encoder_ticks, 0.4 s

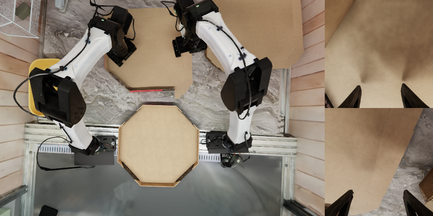R joints 24 132 113 -75 -1 10, 391 -124 48, -8 0 -100, 23 -97 -2, 79. L joints -22 124 96 -61 0 -68, 385 146 26, 1 0 -100, 71 -70 1, 59. Camera 139 -13 739, 2 0 -100, -3 -100 0
2324,3549,3336,1195,2036,2167,79,1798,3458,3136,1356,2049,1275,59

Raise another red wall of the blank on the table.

2315,3529,3255,1309,2029,2296,80,1794,3467,3114,1377,2054,1277,60
